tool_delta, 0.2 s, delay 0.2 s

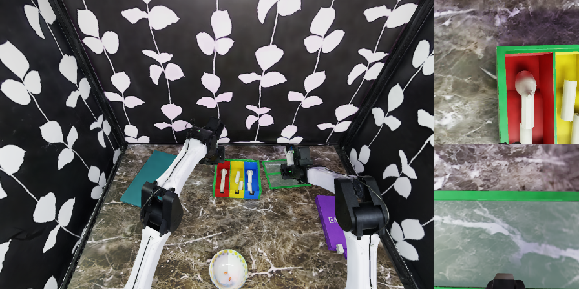R 311 814 618, -6 76 64, 100 0 9, 12. L -20 698 579, 13 92 36, 99 -10 -10, 5. Camera 836, -1 72 70, 100 1 0

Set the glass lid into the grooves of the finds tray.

R516499474499498501488 L500500500500500500499
